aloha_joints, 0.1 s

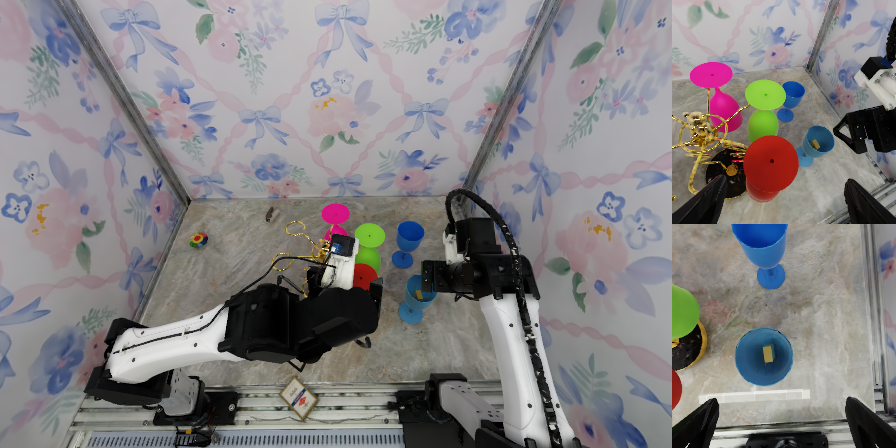R joints 0 62 79 -79 2 2, 224 -310 271, 45 -2 -89, -5 -100 0, 92. L joints -85 99 118 -62 -49 -46, 162 -92 395, 78 -43 -46, -40 -90 17, 87. Camera -107 -59 879, 64 1 -77, -1 -100 -1
[-1.490, 1.733, 2.063, -1.084, -0.847, -0.797, 0.94, -0.004, 1.076, 1.374, -1.384, 0.026, 0.042, 0.99]

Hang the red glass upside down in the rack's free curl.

[-1.490, 1.742, 2.071, -1.090, -0.845, -0.798, 0.95, -0.004, 1.076, 1.374, -1.384, 0.026, 0.042, 1.00]
